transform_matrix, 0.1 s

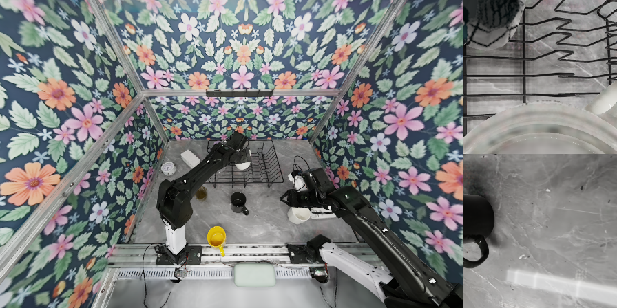R 187 -181 193, 32 38 -87, 7 -92 -38, 36. L 415 13 197, 51 -30 -81, -2 -94 34, 86. Camera -48 64 801, 63 0 -77, -1 -100 0
right matrix: 0.946 0.073 0.315 0.187 -0.057 -0.922 0.383 -0.181 0.319 -0.381 -0.868 0.193; gripper: 0.036
left matrix: 0.862 -0.021 0.507 0.415 0.153 -0.941 -0.301 0.013 0.483 0.337 -0.808 0.197; gripper: 0.086

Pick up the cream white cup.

right matrix: 0.975 0.063 0.211 0.162 0.027 -0.985 0.168 -0.216 0.219 -0.158 -0.963 0.176
left matrix: 0.882 -0.003 0.472 0.424 0.051 -0.994 -0.102 0.039 0.469 0.114 -0.876 0.180; gripper: 0.045
